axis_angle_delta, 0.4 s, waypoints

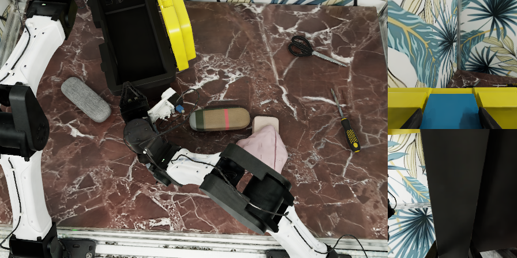R 390 148 116, 92 39 -11, -10 -4 -99, 30. L 587 114 311, 32 -95 2, -95 -32 0, 61. Camera 18 -37 891, 34 2 -94, 5 -100 -1

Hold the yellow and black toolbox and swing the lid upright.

right position: 0.0 0.0 0.0; gripper: 2.7
left position: 0.0 -0.1 -0.3; rotation: 0.01 0.22 -0.98 0.5; gripper: 5.4
